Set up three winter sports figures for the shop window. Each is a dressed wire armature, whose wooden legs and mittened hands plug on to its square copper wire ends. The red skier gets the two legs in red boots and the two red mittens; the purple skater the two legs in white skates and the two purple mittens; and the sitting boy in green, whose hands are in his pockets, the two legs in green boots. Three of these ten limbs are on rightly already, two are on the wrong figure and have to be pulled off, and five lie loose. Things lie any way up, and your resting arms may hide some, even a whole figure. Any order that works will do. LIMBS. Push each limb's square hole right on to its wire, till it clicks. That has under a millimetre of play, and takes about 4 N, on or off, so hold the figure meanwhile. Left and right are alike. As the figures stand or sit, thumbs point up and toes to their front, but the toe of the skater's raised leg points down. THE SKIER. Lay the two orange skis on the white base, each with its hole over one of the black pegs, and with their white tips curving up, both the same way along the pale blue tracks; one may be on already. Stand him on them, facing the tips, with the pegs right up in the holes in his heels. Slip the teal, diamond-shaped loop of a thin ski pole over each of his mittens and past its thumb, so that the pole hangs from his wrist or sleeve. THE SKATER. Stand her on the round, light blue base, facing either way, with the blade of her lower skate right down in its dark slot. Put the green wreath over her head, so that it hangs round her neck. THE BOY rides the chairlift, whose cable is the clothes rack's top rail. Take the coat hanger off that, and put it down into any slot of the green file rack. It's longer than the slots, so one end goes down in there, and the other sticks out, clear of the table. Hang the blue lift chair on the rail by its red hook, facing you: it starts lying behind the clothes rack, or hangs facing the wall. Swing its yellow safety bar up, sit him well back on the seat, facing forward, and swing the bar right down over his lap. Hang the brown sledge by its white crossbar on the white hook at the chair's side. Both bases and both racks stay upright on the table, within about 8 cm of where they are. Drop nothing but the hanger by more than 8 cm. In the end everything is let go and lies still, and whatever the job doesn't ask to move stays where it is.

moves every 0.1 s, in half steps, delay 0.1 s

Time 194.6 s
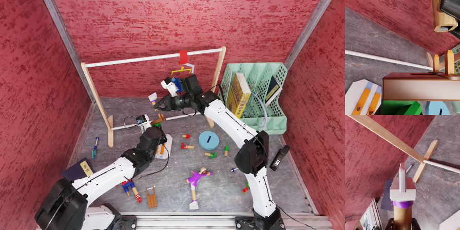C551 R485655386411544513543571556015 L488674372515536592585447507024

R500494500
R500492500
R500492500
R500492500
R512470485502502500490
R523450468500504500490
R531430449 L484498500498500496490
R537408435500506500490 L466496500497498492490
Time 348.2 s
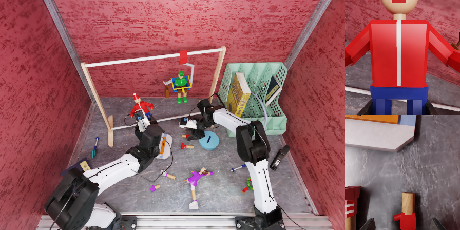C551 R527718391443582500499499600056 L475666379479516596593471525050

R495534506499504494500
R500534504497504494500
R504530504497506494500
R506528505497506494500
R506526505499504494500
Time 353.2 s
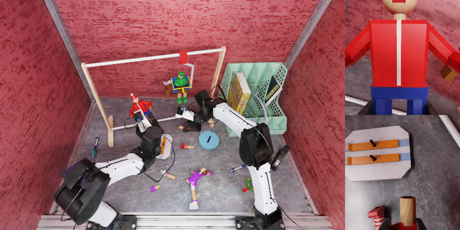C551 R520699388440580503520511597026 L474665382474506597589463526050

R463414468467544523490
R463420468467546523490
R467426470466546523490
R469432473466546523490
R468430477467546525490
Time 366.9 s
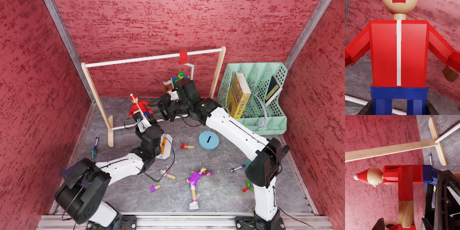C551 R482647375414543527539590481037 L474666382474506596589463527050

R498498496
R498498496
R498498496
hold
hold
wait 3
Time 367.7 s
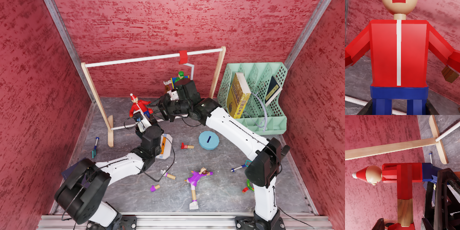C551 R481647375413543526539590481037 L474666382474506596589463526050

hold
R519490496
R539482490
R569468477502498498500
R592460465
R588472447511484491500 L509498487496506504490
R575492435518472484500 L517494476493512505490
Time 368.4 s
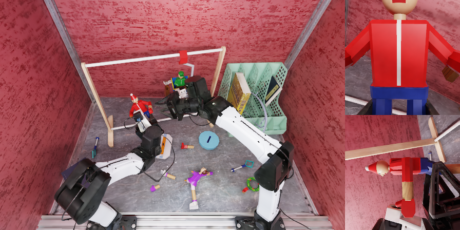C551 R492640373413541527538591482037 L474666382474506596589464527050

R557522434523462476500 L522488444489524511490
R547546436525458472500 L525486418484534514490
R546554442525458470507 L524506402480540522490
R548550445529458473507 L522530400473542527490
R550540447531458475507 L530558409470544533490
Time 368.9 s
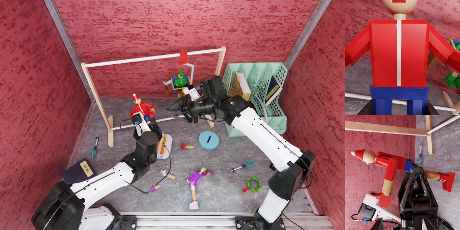C551 R503639363413547517548588504041 L478657370491507599593465511050

R552534447533456477500 L533570413468544537490
R553532449534456479500 L540572422470546537490
R553534449534456481500 L544570426470546535490
R551534449534454483506 L551564433472546533490
R550534447532454485506 L557562437474546534490
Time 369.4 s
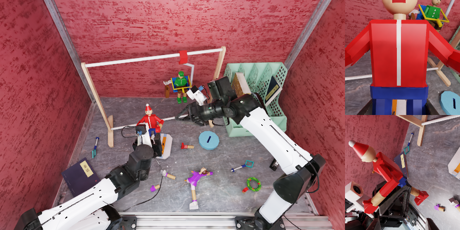C551 R512641357416554508553578534047 L486661354518520596597478487050

R542536446531452487505 L564550442477546532490
R536540445529452489500 L568534445481546526490
R511546451523460492500 L564518444484546522490
R488552457517466494500 L558516442486544521490
R485542468508478497500 L536518460490530517490
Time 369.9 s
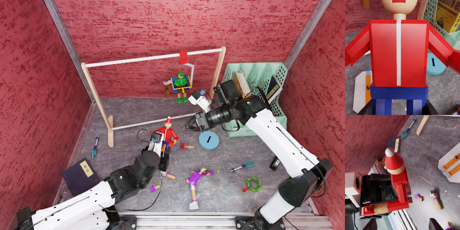C551 R518646350419558500546565560052 L498667343541537583591489460050

R484526478506484499500 L519516476493518511490
R491514487504490500500 L505512492497508508490
R493510489502492500500 L502504498
R495512487500494500500
R495512487500494500500 L502496504
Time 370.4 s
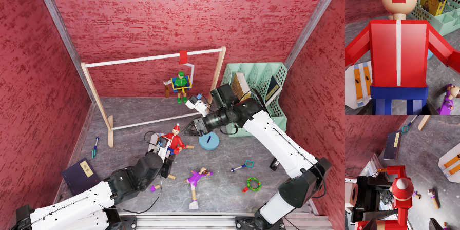C551 R517649349419559497543563565052 L502670338547543577587492451050

R495510487 L502494504
R497504492 L502496504
R499498494 L502496504
R500498496 L500496502
L500496502
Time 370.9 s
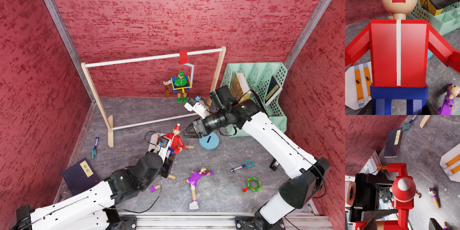C551 R517650347419559495542562566052 L502670338548544576586494450050

L500496502
L500496502
L500496502
R486514499 L500496502
R476524496 L500496502
R476526496
R478520504498506500500
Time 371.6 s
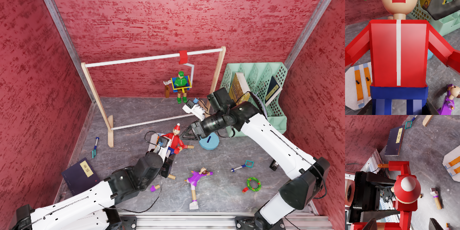C551 R514652345419559493540563567052 L502670338547543577586493450050

R479514510500508502500
R481512512502508500500
R485510511502508500500
R487508513502508498500
R489510513500508498500
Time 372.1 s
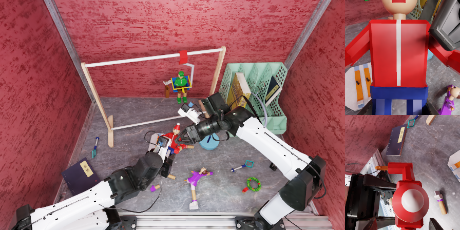C551 R510655344418557492539564566052 L502669338548543577586493450050

R487512513500508498500
R487516513500508496500
R489516513500508496500
R493512513500508496500
R496512516498508496500
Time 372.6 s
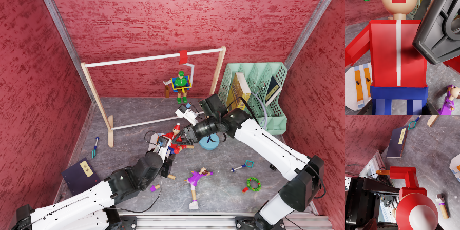C551 R508656344418557493538564567052 L502669338548543577586493450050

R501512514498508496500
R501512514498508496500
R501512514498508496500
R501510512498506496500
R499508508
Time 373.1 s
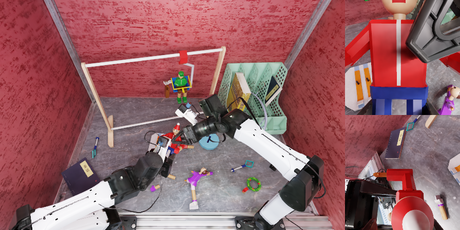C551 R508656345418557495540563566052 L502669338548543577586493450050

R499508506
R500506504
R498506504
R498506502
R498504502
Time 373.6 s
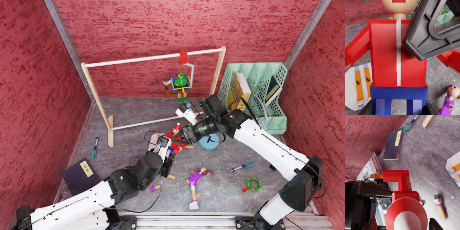C551 R508657346419558496542563566052 L502669338548543577586493450050

hold
hold
hold
hold
R500498500500500500460
R500498500500500500460
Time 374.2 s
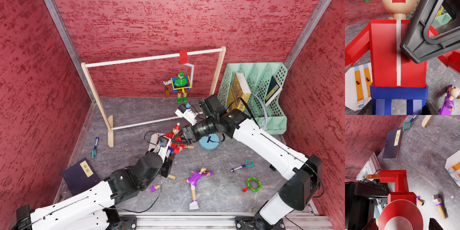C551 R508658346419558496542563565044 L502669338548543577586493450050

R500496500500500500465
R500498500500500500475
R500498500500500500475
R500498500500500500475
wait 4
L500500500500500500514
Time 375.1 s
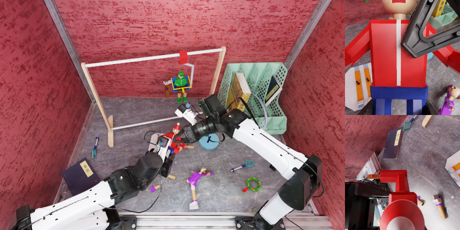C551 R508658346419558496542563565026 L502669338548543577586493450050

L500502500500500500511
L500500500500500500510
R500496500 L500508498
R500494500 L498512498
R498494498 L498514498
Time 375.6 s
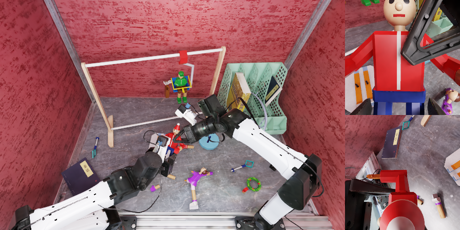C551 R508658346419559496543563565026 L502668338548541578586492450061

R498494500 L498514498
R500494500 L498514498
R500494500 L498514498
R500494498 L498514498
R498494498 L498512498
R498496498 L498510498
R500496498 L500508498
R500496498 L500506498
R500496498 L500504500
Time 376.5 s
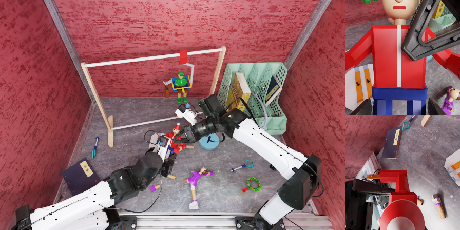C551 R508658346419559496543563565026 L502669338548542577587493450061

hold
hold
hold
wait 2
L490494483
L479484466
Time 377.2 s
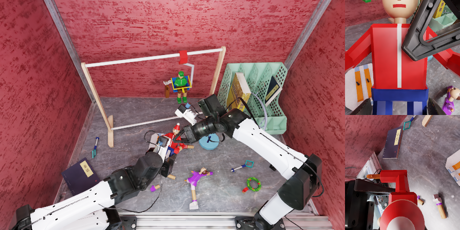C551 R508658346419559495542563565026 L502669338547542577587493451061

L467470446498502502500
L460458438498504504500
R507496513498504504490 L470458457494510516500
R514492524495508506490 L484462476493518525500
R533484554489518513490 L496478496491526533500
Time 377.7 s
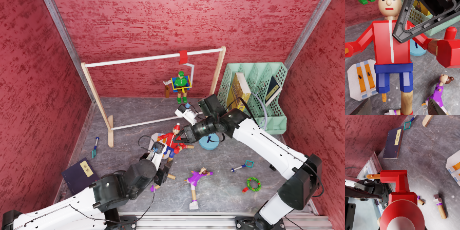C551 R508658346419558495542564565026 L498662329551544574584495445061

R550480580484528518490 L506496501490536537500
R569476596481534524490 L516510504488544539495
R578476599479536526490 L524510502488550535495
R585480591477534528490 L531512509489554531495
R590480586477532528490 L533508513489556525500
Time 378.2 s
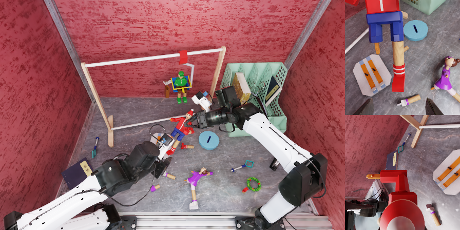C551 R521653363412547509545574549026 L499663333549561562573509432056

R594482580475532530490 L536514526488560519500
R597484574473530529490 L541520534488562515500
R599490569471528529490 L541532550489564507500
R602492563471528531490 L542538559490566499500
R593500554471524529490 L537546572493566489495
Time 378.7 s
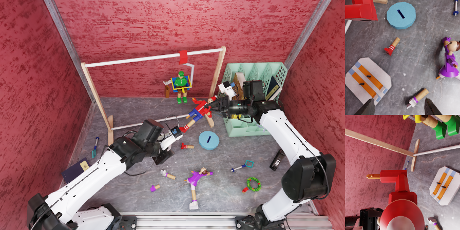C551 R543647380409533526540587529026 L502671344553575539550509414054

R584508545471520525490 L538548580498566480495
R555512530478510518490 L536550584503562472495
R530516519485504512490 L533554586507558467500
R511522511487500509490 L530558579512552461500
R503522508491500505490 L524564577514546459500
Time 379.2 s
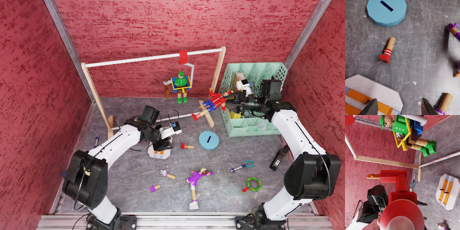C551 R556644386409524534531594515026 L504691361565575514524497403048

R503526508492500503490 L525568565514540459500
R503528510492502501490 L526570561516536459500
R505528511492502501490 L540554544516528465500
R505528511492502499490 L549540533515522469500
R503526508492500499490 L542506520513516475500
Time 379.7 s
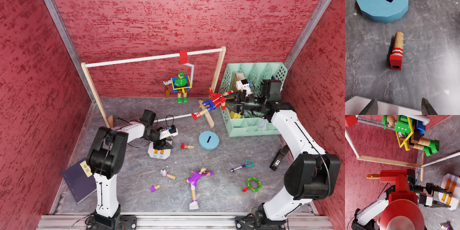C551 R556644386409523534529595515026 L506712372576565502506496400048

R503520506494500499490 L531484515510512481500
R504512502 L523476506508510485500
R502504498 L520476504505508486500
L516484498501506488500
L515484495499506488500
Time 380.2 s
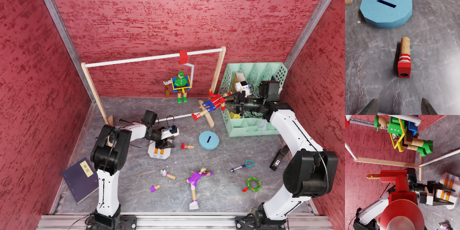C551 R557647388409524533529595512026 L508713375580560503503501400048

L513488495499506490500
L508492497499504494500
L506496499
hold
L500504498
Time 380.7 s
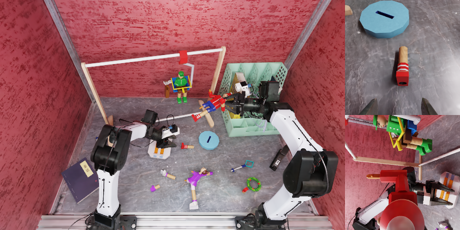C551 R557647387409524533529595512026 L510711375583556501501501400048

L498504500
L498504502
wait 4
L512512499
L524520498
L526522499
L526522501498498500500
